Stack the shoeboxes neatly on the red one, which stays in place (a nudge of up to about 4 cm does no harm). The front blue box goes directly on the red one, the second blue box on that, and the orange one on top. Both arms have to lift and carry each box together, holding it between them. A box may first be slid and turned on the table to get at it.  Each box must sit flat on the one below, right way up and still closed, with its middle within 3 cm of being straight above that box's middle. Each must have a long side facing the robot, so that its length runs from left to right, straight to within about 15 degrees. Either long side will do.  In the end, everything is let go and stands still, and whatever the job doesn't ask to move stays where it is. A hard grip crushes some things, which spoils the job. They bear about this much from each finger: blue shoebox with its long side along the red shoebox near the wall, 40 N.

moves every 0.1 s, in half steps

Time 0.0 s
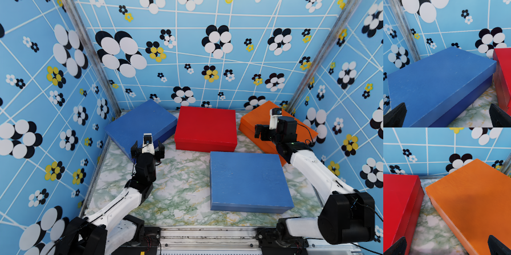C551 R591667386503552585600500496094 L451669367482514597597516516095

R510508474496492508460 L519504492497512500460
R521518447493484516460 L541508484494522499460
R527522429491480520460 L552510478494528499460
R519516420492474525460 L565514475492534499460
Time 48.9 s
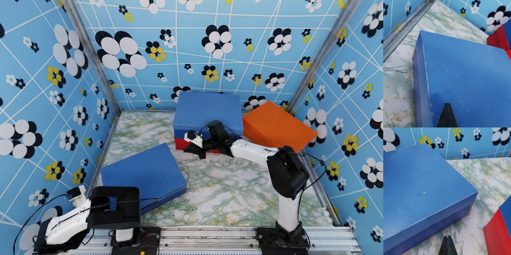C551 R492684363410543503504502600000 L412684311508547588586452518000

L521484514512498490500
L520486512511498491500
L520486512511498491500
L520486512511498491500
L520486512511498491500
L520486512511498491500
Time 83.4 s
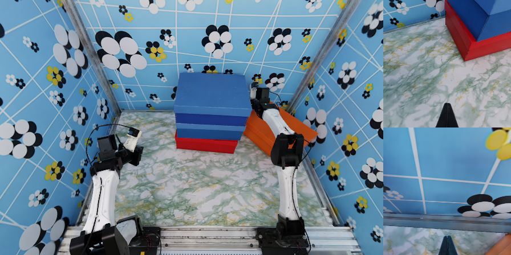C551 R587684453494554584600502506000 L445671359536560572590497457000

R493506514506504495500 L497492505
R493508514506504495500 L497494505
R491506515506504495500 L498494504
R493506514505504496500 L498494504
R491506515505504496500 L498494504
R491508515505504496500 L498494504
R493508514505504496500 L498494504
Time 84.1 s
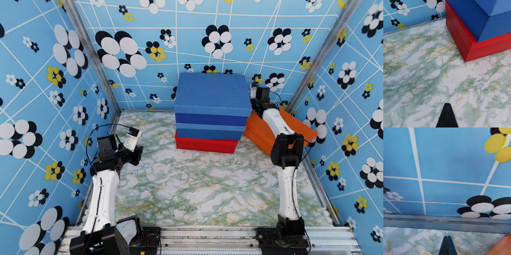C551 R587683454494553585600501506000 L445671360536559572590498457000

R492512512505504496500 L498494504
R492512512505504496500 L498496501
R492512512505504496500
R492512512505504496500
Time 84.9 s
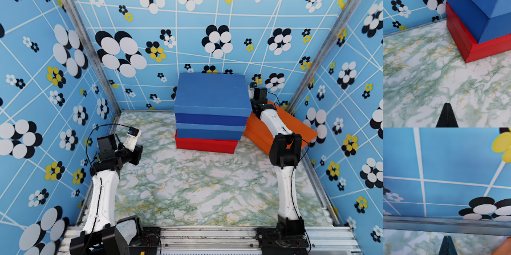C551 R585685455496552585600500505000 L445671360535559573590499457000

R505504503
R505502503
R503502503
R503502503
R504502502
R504534502492500499500
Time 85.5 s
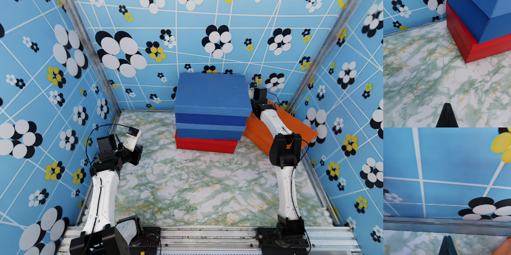C551 R585685455496552586600500505000 L445670360535558573590499457000

R504564502483500498500
R504566502483500498500
R508576494477500498500
R510574487476500499500
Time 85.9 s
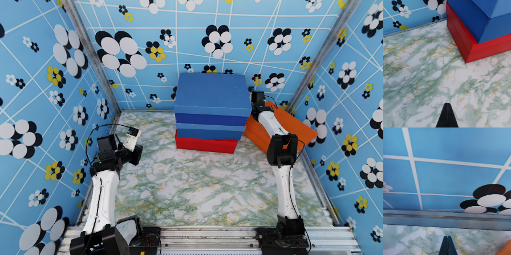C551 R585694455496557582600499505000 L445670360535558573590499457000

R511552473476500499500
R515560452470500498500
R513564422462500498500
R513568396452502498500
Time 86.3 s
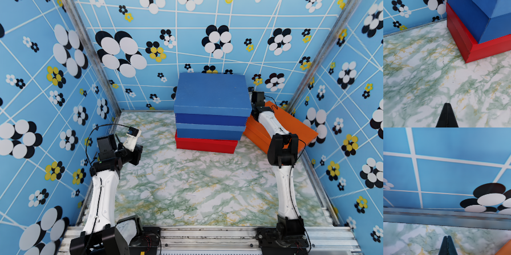C551 R585694453496559581600498506000 L445670360535558573590499457000

R511570377448502499500
R509572369445502499500
R507572363448502499500
R506574358450502499500
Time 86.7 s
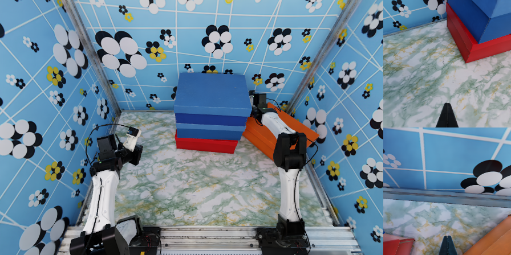C551 R585694441496565576600498507000 L445671360535559573590499457000

R506576356453502500500
R506578356453502500500
R507584354450502499500
R509586382452504498500
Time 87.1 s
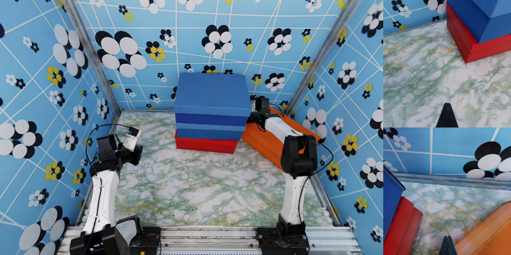C551 R584692429495568574600498509000 L445671360535559573590499457000

R511590375446504497500
R512594369443504497500
R513594373443504497500
R514596388443504497500
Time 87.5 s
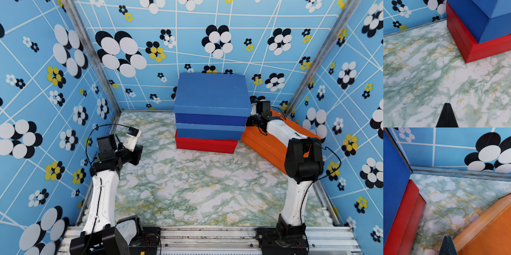C551 R583692422494569572600498509000 L445671360535559573590499457000

R515598382441504497500
R516598386442504496500
R517598388443504497500
R511596393442504496500
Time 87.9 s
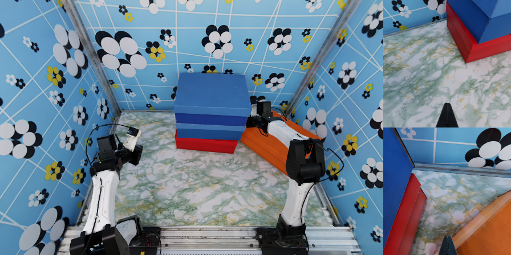C551 R583691420494570571600498510000 L445671360535559573590499457000

R503592394442504496500
R497566399442504496500
R494540404443504497500
R499504410446504497500
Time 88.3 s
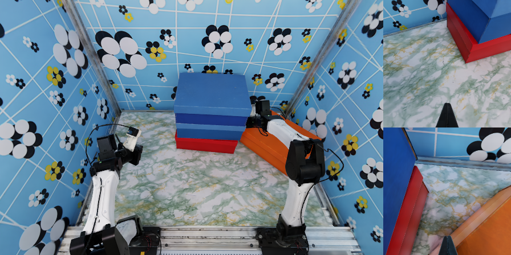C551 R582691418495574567600498509000 L445671360535559573590499457000

R506470422455504498500
R540460444466510499500
R564448474482514500500
R585466493492516499500
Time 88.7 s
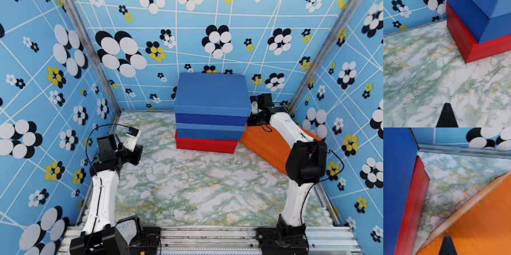C551 R582685412496583556600498509000 L445671360535559573590499457000

R601486503494520499500
R603504509497518500500
R568508507496512501500
R563502511500510500500
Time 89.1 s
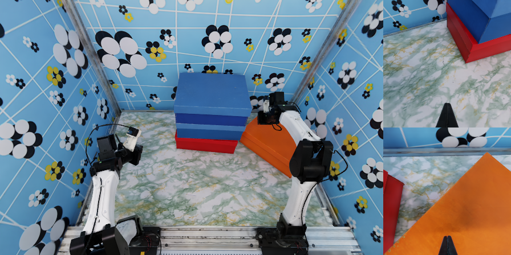C551 R598685413503583555600498498000 L445671360535559573590499457000

R569490521504512499500
R584486527507514499500
R567486522507510499500
R575490522507512499500
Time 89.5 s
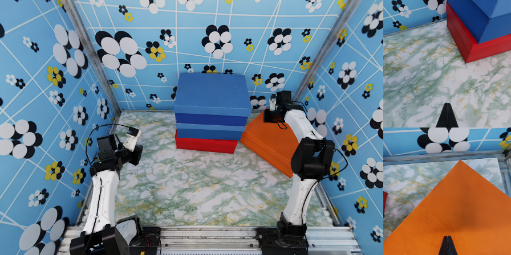C551 R609685417507582556600498490000 L445671360535559573590499457000

R575490522507512499500
R583486532510514500500
R562488525508510501500
R573488523508510501500
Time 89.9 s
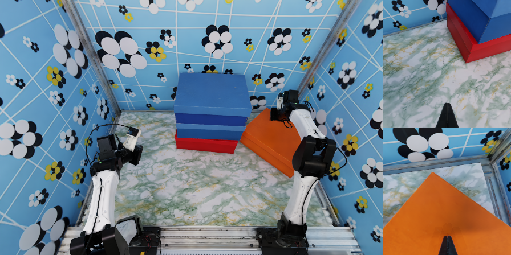C551 R620686421512580558599497484000 L445671360535558573590499457000

R576488523508512501500
R581486529510512500500
R566488521508510501500
R560490516507508502500
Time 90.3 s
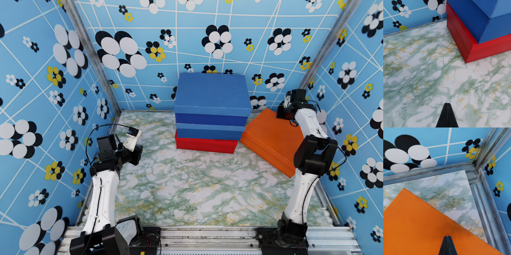C551 R631686425516578560597497477000 L445671360535558573590499457000

R548490515506506501500
R547488516507506502500
R540490511504506502500
R538492505503506503500
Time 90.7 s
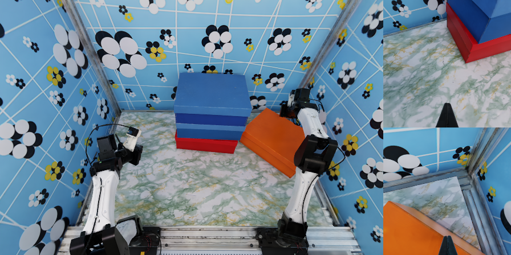C551 R636685428518576562597497475000 L445671360535558573590499457000

R531492503503506503500
R527496498
R526498500
R527498498500504503500
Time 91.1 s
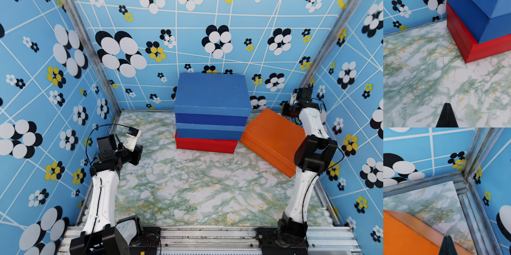C551 R639684429520575563596497473000 L445671360535558573590499457000

R527500498
R521500494
R516498495
R511500491
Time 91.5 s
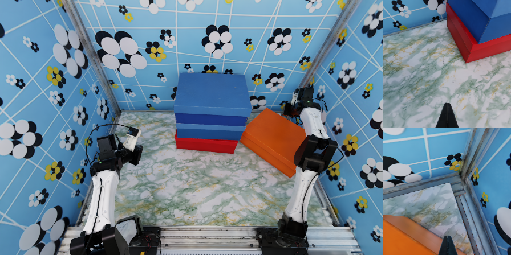C551 R641684430521575563596497472000 L445671360535558573590499457000

R508498491
R509498492
R511498491
R509498492
R508498491
R509498492
R509498492
R509498492
R509500492
R509500492
R509500492
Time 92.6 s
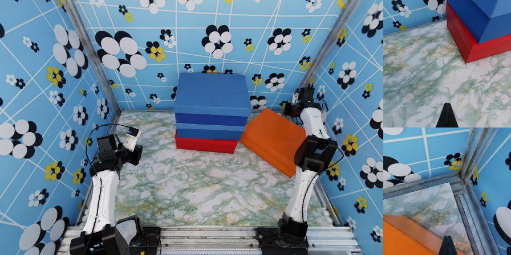C551 R642684430520575563596498472000 L445671360535558573590499457000

R506500492
R505498493
R505498496
R505498496
